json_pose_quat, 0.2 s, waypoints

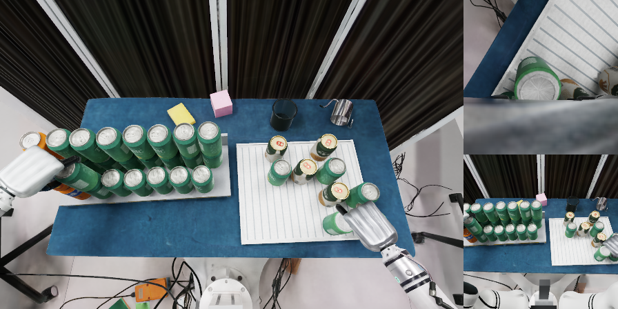R 291 -347 152, 11 9 -99, 79 59 14, 76, tips -27 81 135, -35 143 143, -42 84 99, -60 84 95, -65 80 62. L 392 414 248, 19 -18 -96, 70 -67 27, 63, tips 18 84 133, 32 137 144, 34 83 89, 46 79 72, 62 74 65. Camera 198 -12 861, 38 0 -93, 1 -100 0
{"right": {"position": [0.291, -0.347, 0.152], "rotation": [0.029, 0.446, 0.892, 0.063], "gripper": 0.076, "thumb": [-0.027, 0.081, 0.135], "index": [-0.035, 0.143, 0.143], "middle": [-0.042, 0.084, 0.099], "ring": [-0.060, 0.084, 0.095], "little": [-0.065, 0.080, 0.062]}, "left": {"position": [0.392, 0.414, 0.248], "rotation": [0.123, 0.911, 0.390, 0.054], "gripper": 0.063, "thumb": [0.018, 0.084, 0.133], "index": [0.032, 0.137, 0.144], "middle": [0.034, 0.083, 0.089], "ring": [0.046, 0.079, 0.072], "little": [0.062, 0.074, 0.065]}}

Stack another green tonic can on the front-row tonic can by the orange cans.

{"right": {"gripper": 0.083, "thumb": [-0.027, 0.082, 0.134], "index": [-0.036, 0.141, 0.143]}, "left": {"position": [0.393, 0.414, 0.248], "rotation": [0.124, 0.911, 0.390, 0.057], "gripper": 0.016, "index": [0.032, 0.136, 0.144]}}
